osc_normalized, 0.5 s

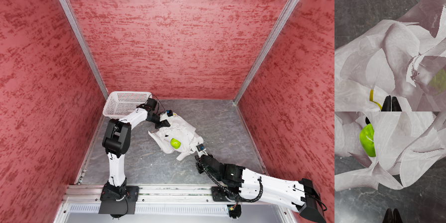R 171 -127 109, 67 35 -65, 47 -88 2, 0. L 382 39 128, 0 -76 -65, -100 -3 4, 0. Camera -125 56 883, 64 -1 -77, 0 -100 1

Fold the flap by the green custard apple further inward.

[0.195, 0.086, -0.071, -0.015, 0.009, -0.004, 1.00, 0.002, -0.022, -0.088, 0.000, -0.002, -0.004, 1.00]
